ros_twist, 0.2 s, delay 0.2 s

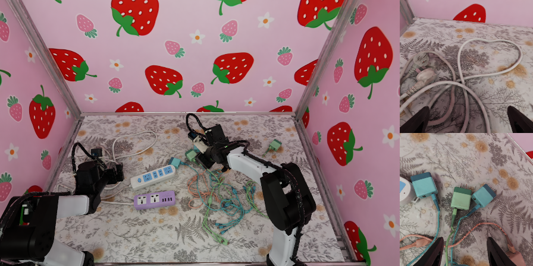R 424 -71 102, 53 35 -77, 72 -66 19, 55. L 387 314 72, 88 3 -48, 6 -100 6, 95. Camera -126 -54 887, 65 0 -76, -1 -100 0

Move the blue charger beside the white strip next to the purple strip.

right_twist: {linear: {x: 0.013, y: 0.111, z: -0.006}, angular: {x: -0.17, y: 0.34, z: 0.39}}
right_gripper: {position: 0.055}
left_twist: {linear: {x: 0.000, y: 0.000, z: 0.000}, angular: {x: 0.00, y: 0.00, z: 0.00}}
left_gripper: {position: 0.095}
